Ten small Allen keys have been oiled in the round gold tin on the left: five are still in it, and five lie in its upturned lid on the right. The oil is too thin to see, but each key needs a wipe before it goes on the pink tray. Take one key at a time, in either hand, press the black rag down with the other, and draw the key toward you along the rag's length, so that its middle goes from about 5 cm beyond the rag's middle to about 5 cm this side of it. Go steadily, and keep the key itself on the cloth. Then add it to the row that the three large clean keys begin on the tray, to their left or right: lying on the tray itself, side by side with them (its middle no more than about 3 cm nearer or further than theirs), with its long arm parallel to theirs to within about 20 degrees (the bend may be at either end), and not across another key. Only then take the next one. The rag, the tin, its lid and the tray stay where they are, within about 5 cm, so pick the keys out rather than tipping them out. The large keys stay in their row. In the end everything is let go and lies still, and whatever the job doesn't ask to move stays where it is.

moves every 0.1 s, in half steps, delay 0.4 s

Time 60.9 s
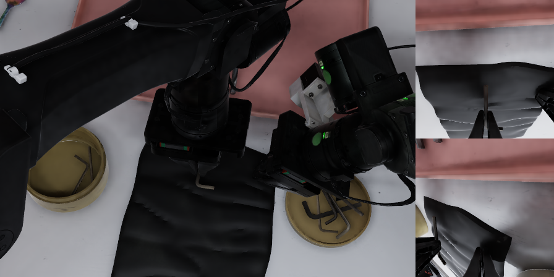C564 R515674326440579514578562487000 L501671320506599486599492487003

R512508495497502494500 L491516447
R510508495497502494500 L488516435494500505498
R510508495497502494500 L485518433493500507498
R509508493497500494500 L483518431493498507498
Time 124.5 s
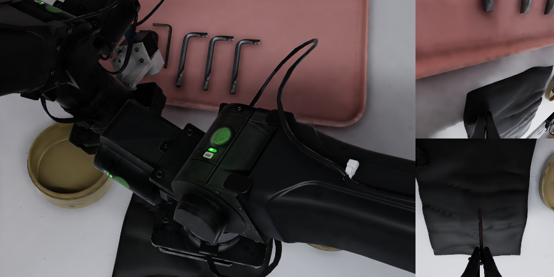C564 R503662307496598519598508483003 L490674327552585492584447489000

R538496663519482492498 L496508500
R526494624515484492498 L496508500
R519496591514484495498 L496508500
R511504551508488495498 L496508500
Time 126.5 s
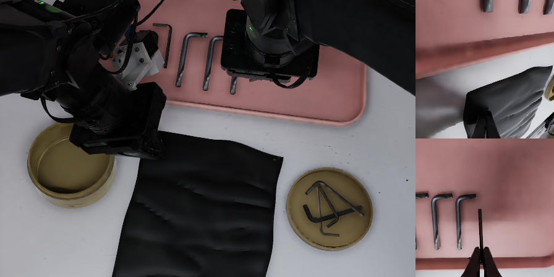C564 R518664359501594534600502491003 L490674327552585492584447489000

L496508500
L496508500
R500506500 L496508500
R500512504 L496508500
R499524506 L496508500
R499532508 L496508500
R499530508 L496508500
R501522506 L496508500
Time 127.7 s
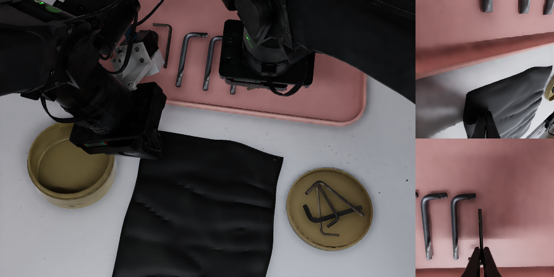C564 R518670359501595532600502491003 L490674327552585492584447489000

R500498504502500500514 L496508500
R500498504502500500511 L496508500
R500498504502500500508 L496508500
L496508500
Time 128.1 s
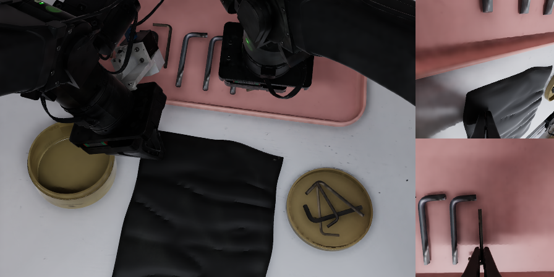C564 R518671359501594533600502491003 L490674327552585492584447489000

L496508500
L496508500
R502492500 L496508500
R502488500 L496510500
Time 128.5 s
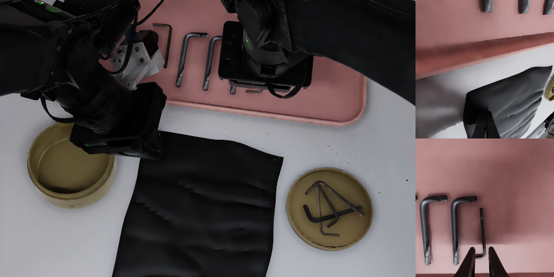C564 R518671360500594533600503492013 L490674327552585492584447489000

R502472500 L496508500
R502458500 L496510500
R502444498 L496508500
R502430498 L496508500
R515432468500490502500 L496508500
R526432439498478504500 L496508500
R544438391495462507500 L496508500
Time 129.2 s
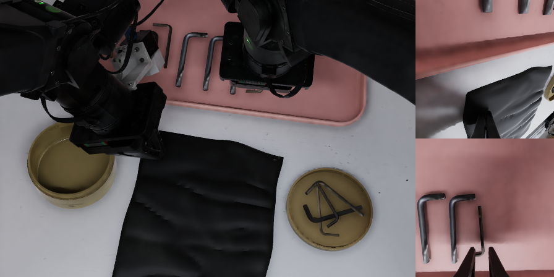C564 R518670359501595532600502492013 L490674327552585492584447489000

R553448362493448511500 L496510500
R554462348489438511500 L496510500
R549470347489432513500 L496508500
R536480370491438511500 L496508500
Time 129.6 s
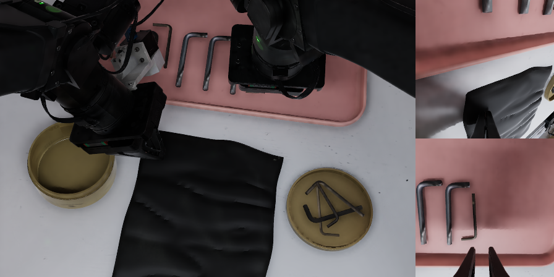C564 R521666353501596529600500497013 L490674327552585492584447489000

R529490387491444511500 L496508500
R513494430495460509500 L496510500
R504496459497474506500 L496508500
R496492482501486506500 L496510500
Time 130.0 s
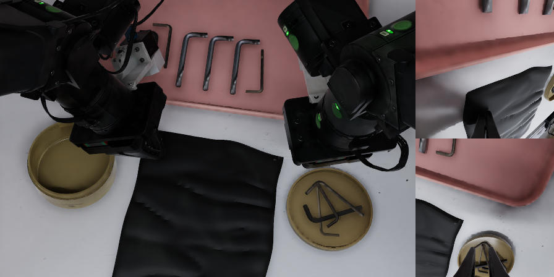C564 R532663327492598520597503523013 L490674327552585492584447489000

R493490491501492506500 L496510500
R493486493503494506500 L496510500
R494484497503496506500 L496508500
R494484497503498506500 L496508500
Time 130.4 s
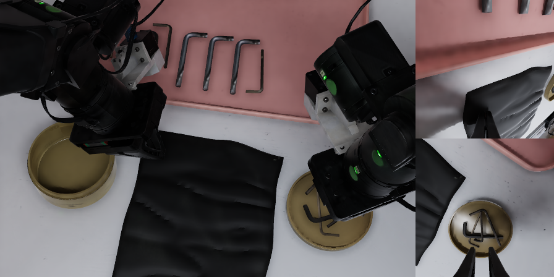C564 R535664316487598514591506541013 L490674327552585492584447489000

R494484497503498506500 L496510500
R494486497 L496510500
R496490496 L496510500
R500498496 L496508500
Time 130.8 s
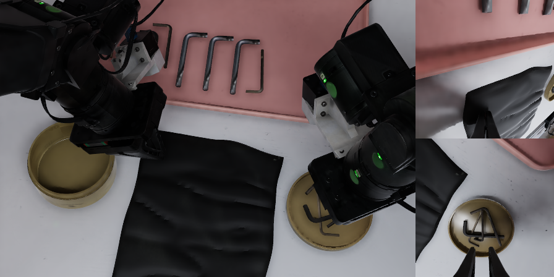C564 R535665315487598513590506543013 L490674327553585492584447489000

L496508500
L496508500
L496508500
L496510500
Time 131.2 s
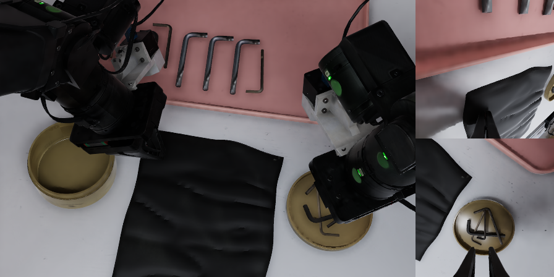C564 R534662315484598515590508543013 L490674327553585492584447489000

L496510500
R500508502 L496508500
R500516504502500500500 L496508500
R499530510506498501500 L496508500
R498542516508498501500 L496508500
R494542521510498503500 L496510500
R492540523508500501500 L496510500
R492538523506500501500 L496508500
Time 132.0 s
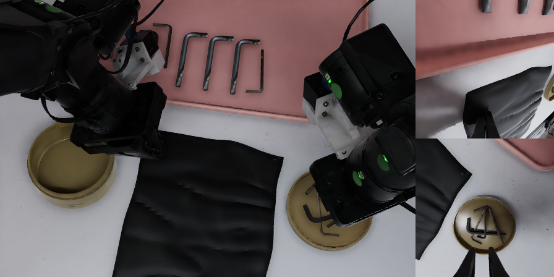C564 R535664314484598514590508543013 L490674327553585492584447489000

R494538521 L496508500
R496532517 L496510500
R497526514 L496508500
R497518512 L496510500
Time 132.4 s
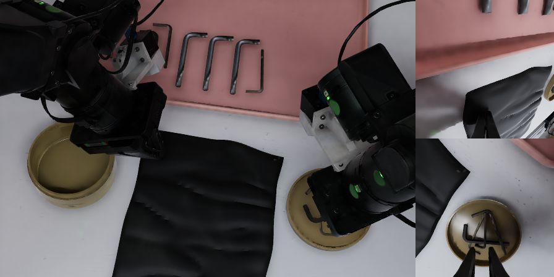C564 R535669315483597516589508545013 L490674327553585492584447489000

R497514510 L496508500
R499512508 L496508500
R501512508 L496508500
R501512506 L496508500
